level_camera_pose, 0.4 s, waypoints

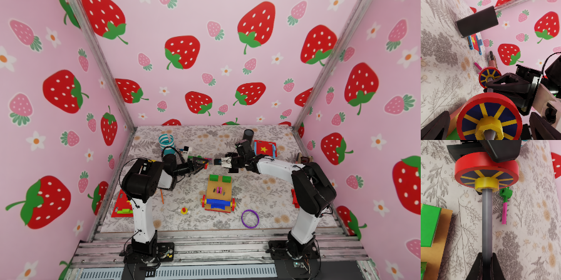R 72 766 517, -63 67 38, -1 -50 86, 10. L -22 756 508, 94 7 33, 17 -94 -30, 84. Camera 863, 1 74 67, 100 -1 0
R518692379437567538499450586010 L495689377594507533517406470084

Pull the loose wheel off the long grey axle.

R518692379437567538499450586000 L494689377594507533517406470042
